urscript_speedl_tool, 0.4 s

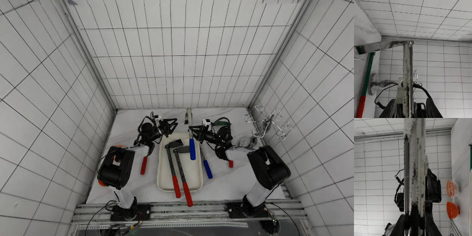R 71 665 473, -92 -9 39, -11 99 -5, 21. L -16 667 526, 82 -5 57, -8 -100 4, 34. Camera 896, -1 77 64, 100 1 0

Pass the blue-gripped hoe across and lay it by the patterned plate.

speedl(in_tool([-0.013, 0.021, 0.012, -0.08, -0.03, 0.03]), a=5) # right
rq_move(255) # right
speedl(in_tool([-0.019, -0.008, 0.015, 0.04, -0.05, 0.01]), a=5) # left
rq_move(159) # left
